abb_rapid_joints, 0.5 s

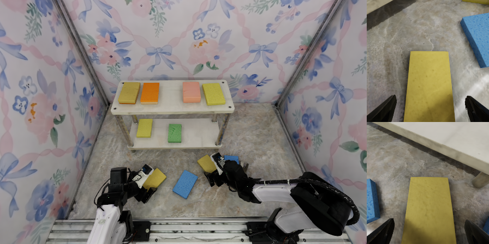R joints 44 84 20 27 7 5, 265 -83 39, 66 45 -60, 57 -82 1, 91. L joints 5 37 13 -31 30 36, 188 232 48, 52 -47 -71, -67 -75 0, 91. Camera -113 69 872, 63 0 -78, 0 -100 0
T_ROB_R: MoveAbsJ [43.6,84.0,19.8,26.6,7.3,4.5], vmax, fine, tool0;
T_ROB_R: g_MoveTo 91.0;
T_ROB_L: MoveAbsJ [4.9,37.4,12.6,-30.5,30.4,36.3], vmax, fine, tool0;
T_ROB_L: g_MoveTo 91.1;

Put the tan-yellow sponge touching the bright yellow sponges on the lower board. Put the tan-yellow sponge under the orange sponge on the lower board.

T_ROB_R: MoveAbsJ [42.9,102.5,23.2,43.9,7.0,4.4], vmax, fine, tool0;
T_ROB_R: g_MoveTo 84.9;
T_ROB_L: MoveAbsJ [4.7,45.4,4.9,-13.4,29.9,36.7], vmax, fine, tool0;
T_ROB_L: g_MoveTo 85.1;
